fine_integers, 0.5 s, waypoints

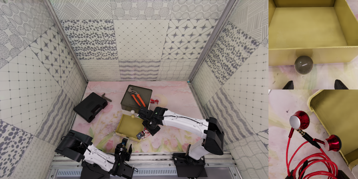R 164 -46 124, 7 7 -99, 78 62 10, 54. L 83 109 50, 80 -29 -53, -33 -94 2, 55. Camera -101 57 878, 64 0 -77, -1 -100 0
16392,-4629,12439,13423,27962,1481,5418,8344,10913,4961,25619,-4258,14225,5500

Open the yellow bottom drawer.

18491,2910,15214,16898,25670,1778,4169,7214,12470,5675,25581,-3869,14998,5560
